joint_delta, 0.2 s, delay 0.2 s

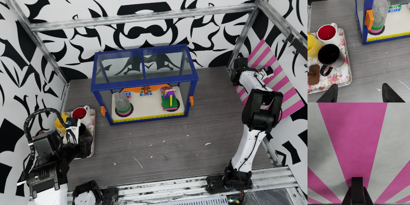R joints -16 122 99 -41 54 59, 428 -571 161, 2 -85 -53, -100 -2 0, 14. L joints 14 36 52 -62 16 18, 196 306 242, 71 -11 -70, -17 -99 -1, 60. Camera -93 30 889, 56 -4 -83, -10 -99 -3

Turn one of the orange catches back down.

R512493537436506517486 L500500500500500500501
